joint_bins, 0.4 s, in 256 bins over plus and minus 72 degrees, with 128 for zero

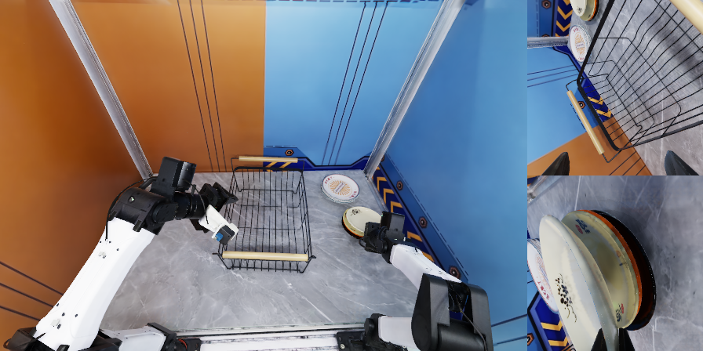R joints -16 78 36 -7 -2 87, 334 -395 89, 65 -15 -74, -72 17 -67, 7. L joints -23 77 94 -64 23 112, 275 113 348, 41 -61 -68, -39 55 -74, 69. Camera -99 34 852, 70 -4 -71, -4 -100 1

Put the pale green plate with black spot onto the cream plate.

128 128 128 128 128 128 0 128 128 128 128 128 128 191
